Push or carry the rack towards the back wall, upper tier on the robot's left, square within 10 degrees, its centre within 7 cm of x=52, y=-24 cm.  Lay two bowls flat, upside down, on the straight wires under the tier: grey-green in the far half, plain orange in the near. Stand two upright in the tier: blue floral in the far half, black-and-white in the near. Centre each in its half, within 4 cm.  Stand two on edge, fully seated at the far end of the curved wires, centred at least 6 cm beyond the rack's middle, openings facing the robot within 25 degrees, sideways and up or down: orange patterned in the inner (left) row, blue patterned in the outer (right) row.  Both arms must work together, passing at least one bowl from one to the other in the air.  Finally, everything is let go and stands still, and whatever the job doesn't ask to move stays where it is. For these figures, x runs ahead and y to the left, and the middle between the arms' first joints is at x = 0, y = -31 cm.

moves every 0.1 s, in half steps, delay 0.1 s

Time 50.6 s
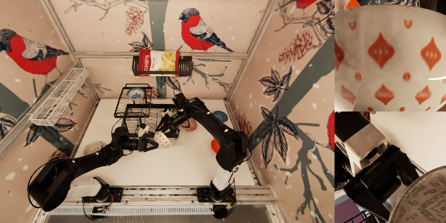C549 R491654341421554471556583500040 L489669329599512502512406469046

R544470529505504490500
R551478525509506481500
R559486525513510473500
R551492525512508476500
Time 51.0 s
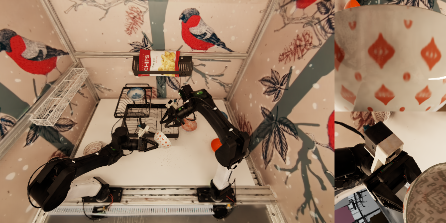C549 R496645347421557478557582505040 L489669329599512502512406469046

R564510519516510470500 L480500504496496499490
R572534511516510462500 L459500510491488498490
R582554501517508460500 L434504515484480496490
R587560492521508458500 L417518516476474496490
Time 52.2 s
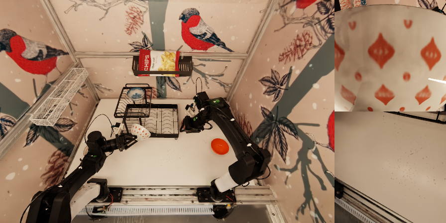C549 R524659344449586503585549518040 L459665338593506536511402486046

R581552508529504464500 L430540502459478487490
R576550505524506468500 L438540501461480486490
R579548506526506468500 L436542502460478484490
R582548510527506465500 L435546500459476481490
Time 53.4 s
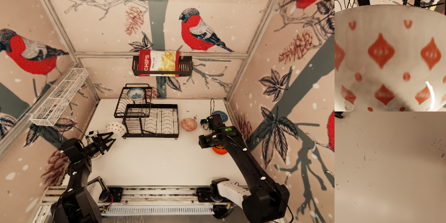C549 R554681339486593533597506523040 L426670345570508571494402517046

R566528512523506471500 L469516522469482478490
R563528509521506471500 L469520523469482478490
R557522511519506474500 L469522523469480480490
R545514512515506479500 L474524518472484483490
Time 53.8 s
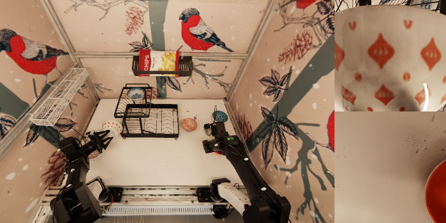C549 R561687338496591541597494523040 L421670348565510575488404524046

R541512511513506482500 L480522518474486482490
R538510510511506482500 L482522518475488484490
R538512508511506482500 L487524518477488484490
R535512507510508483500 L489522518477490486490
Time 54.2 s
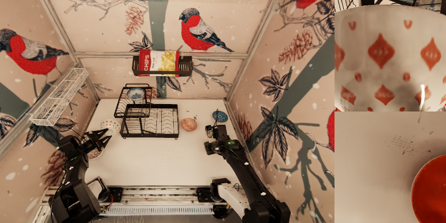C549 R565689338502589545597487522040 L419670350562513578483406529046

R535512507510508485500 L490522517479490485490
R535512507508508485500 L490518517480490487490
R533510505509508487500 L492518515482492487490
R527504507507506488500 L493516510485494490490
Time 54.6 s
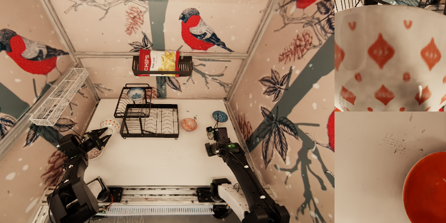C549 R567690338505588548596483521040 L417671352559515579480408533046

R521502507505506490500 L495518506487496489490
R519502507504506491500 L497518503487496491490
R519502507504506493500 L499518502487496491490
R518502505504506493500 L499518502487496491490
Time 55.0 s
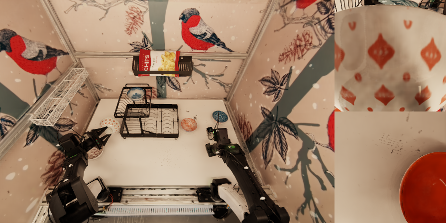C549 R568691338507587549596481521040 L417671353558516580478408534046

R516502504502506493500 L499516502489498491490
R511502503501504496500 L500512500492498494490
R507500502 L500508500
hold
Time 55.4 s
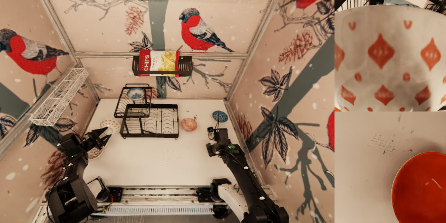C549 R570691338510586550596478519040 L417673354558517580475411538046

hold
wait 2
R501510502 L501500512498500499490
R502520506 L502500529493498498490
R505544517 L503500553488496493490
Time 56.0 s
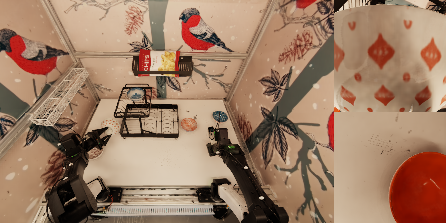C549 R571691339511586550596478518040 L417673354558519579474412540046

R506562529 L500492573486494494490
R503554532 L496488566491492496490
R499546540509498502500 L494482574491492496490
R500540550513496502500 L498482580488494493490
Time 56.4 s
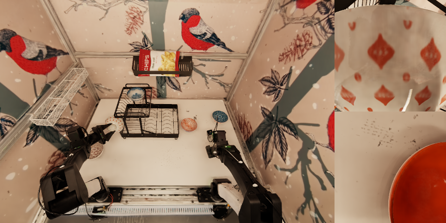C549 R573703340513589545596477518040 L419675363560524577470418549046

R498524542513498502500 L498484565492496494490
R497514534509498504500 L497484568490496493490
R494500531511496503500 L498484571487496489490
R494498523509496504500 L495484562490496493490
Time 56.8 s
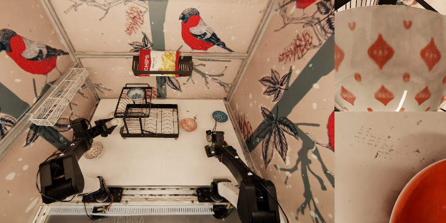C549 R573708345513587548596476517040 L420673375561528575466424556046

R493500512505496503500 L500488565487498491490
R493498506 L500494566485500490490
R493498504 L503498582482502487490
R492500502 L504500586481502485490
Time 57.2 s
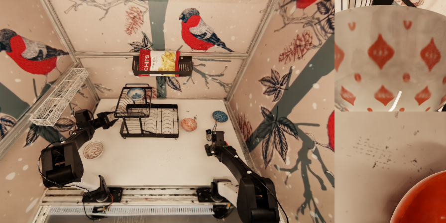C549 R574708346513586549596476517040 L421672385562530572464429560046

R492500502 L506502579476504482490
R494500502 L508504577473506479490
R496500501 L514504563468510474490
L522506546464516469490
